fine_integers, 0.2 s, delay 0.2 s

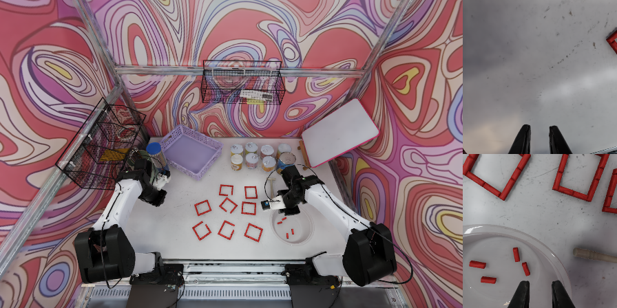R 234 -199 104, 7 20 -98, 98 18 10, 18. L 261 325 122, 15 -6 -99, -36 -93 0, 18. Camera -101 17 896, 63 0 -78, 0 -100 1
23395,-19882,10360,-19412,-23515,-3051,1822,26055,32506,12219,30465,-5667,2469,1847

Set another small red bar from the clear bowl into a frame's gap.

22846,-22619,7454,-17018,-25279,-3009,1900,26052,32505,12217,30480,-5670,2457,1900
